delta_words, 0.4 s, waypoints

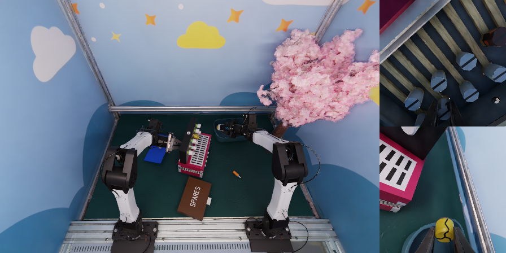R 193 755 634, -74 44 50, 13 -64 76, 24. L -17 706 474, 98 14 -10, 17 -61 77, 16. Camera 903, 1 76 65, 100 -1 0

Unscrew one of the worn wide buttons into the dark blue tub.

R right 24 down 35 away 29 tipnear 24 cw 8 tipleft 1 close 24 L right 0 tipaway 0 close 7
